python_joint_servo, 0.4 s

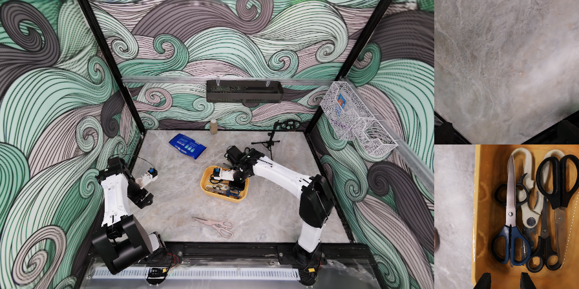R joints 43 107 89 -61 -10 -35, 268 -12 117, 3 25 -97, 98 -18 -1, 25. L joints 30 74 61 -73 9 66, 202 390 138, 14 -10 -99, -60 -80 -1, 88. Camera -124 65 893, 64 0 -77, 1 -100 1
right.servo_j([0.756, 1.874, 1.548, -1.057, -0.167, -0.612])
right.gripper.move(0.025)
left.servo_j([0.518, 1.295, 1.065, -1.270, 0.154, 1.157])
left.gripper.move(0.088)

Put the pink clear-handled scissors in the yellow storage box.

right.servo_j([0.946, 1.771, 1.420, -0.984, -0.096, -0.356])
right.gripper.move(0.033)
left.gripper.move(0.089)
